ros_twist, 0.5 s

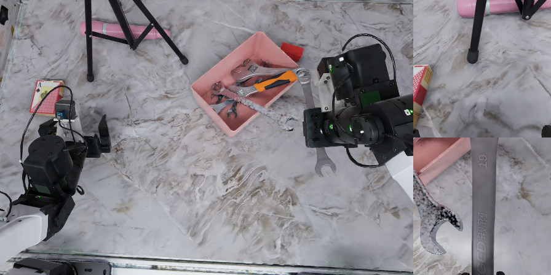R 321 -209 170, 27 6 -96, 13 -99 -3, 18. L 350 292 69, 88 10 -46, 4 -99 -13, 93. Camera 138 -12 732, 26 2 -96, 5 -100 -1

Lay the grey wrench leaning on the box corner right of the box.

right_twist: {linear: {x: -0.076, y: -0.217, z: -0.069}, angular: {x: 0.01, y: -0.01, z: 0.11}}
right_gripper: {position: 0.000}
left_twist: {linear: {x: 0.000, y: 0.000, z: 0.000}, angular: {x: 0.00, y: 0.00, z: 0.00}}
left_gripper: {position: 0.093}
